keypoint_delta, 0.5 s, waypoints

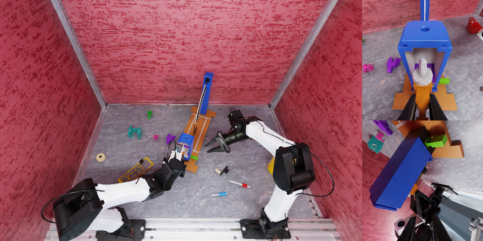R 136 725 432, -84 52 -17, 45 48 -75, 21. L 2 755 403, 32 43 85, 93 1 -35, 15. Camera 893, 1 77 64, 100 -1 0

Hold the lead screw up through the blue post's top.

R486476492506511513511526548 L502505501485504503514503493
